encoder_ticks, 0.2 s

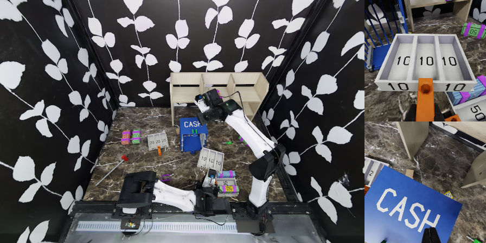R joints 33 109 118 -64 1 1, 407 -48 261, 49 30 -82, 52 -85 -1, 2. L joints -93 104 63 -19 -66 -54, 138 -81 128, 90 -24 -37, -27 -96 -5, 16. Camera -134 55 883, 64 0 -77, 1 -100 1
2429,3294,3393,1325,2054,2055,2,988,3235,2770,1834,1297,1431,16

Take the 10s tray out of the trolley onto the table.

2428,3284,3382,1332,2055,2057,2,1022,3188,2696,2078,1399,1638,0
